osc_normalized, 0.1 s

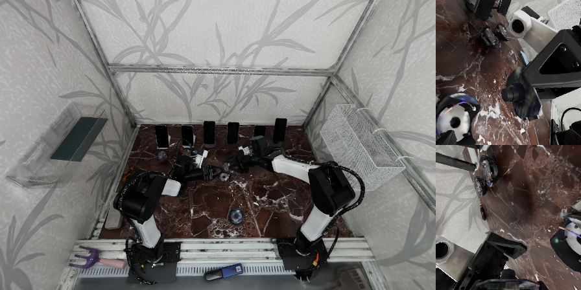R 348 -14 124, 19 84 -51, -30 -45 -84, 43. L 320 40 114, 31 -93 -22, -47 -35 81, 93. Camera -122 76 854, 63 -5 -78, -4 -100 3

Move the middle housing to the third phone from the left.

[0.005, 0.003, -0.004, -0.095, 0.062, -0.030, 0.22, -0.022, 0.004, -0.015, 0.068, -0.096, 0.021, -0.98]
